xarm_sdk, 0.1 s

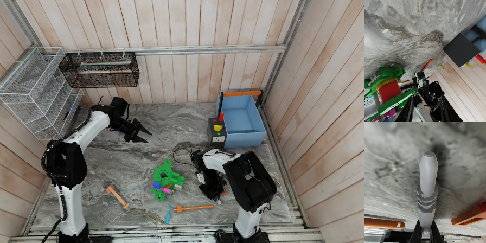R 171 -224 15, -32 -21 -92, 54 -84 0, 12. L 408 74 154, -6 -74 -67, 66 -53 53, 35. Camera -115 -96 903, 63 1 -78, -2 -100 -3
right.set_servo_cartesian([171.3, -223.8, 15.3, 179.9, 22.5, 32.8])
right.set_gripper_position(106)
left.set_servo_cartesian([408.2, 74.2, 153.9, 141.7, 31.6, 29.0])
left.set_gripper_position(317)

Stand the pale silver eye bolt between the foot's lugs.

right.set_gripper_position(0)
left.set_servo_cartesian([418.2, 47.4, 145.1, 139.9, 30.3, 29.7])
left.set_gripper_position(310)
